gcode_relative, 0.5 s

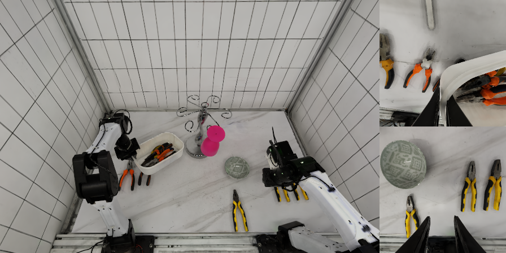R 210 -267 136, 29 0 -96, 0 -100 0, 40. L 345 326 100, 1 -11 -99, 47 -88 11, 10. Camera -132 57 884, 65 0 -76, -1 -100 -1

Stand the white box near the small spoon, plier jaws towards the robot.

T1 G91 G1 X0.0 Y0.0 Z0.0 A0.0 B0.0 C0.0 S39.7
T2 G91 G1 X35.6 Y9.4 Z-10.8 A0.6 B1.8 C20.8 S0.0
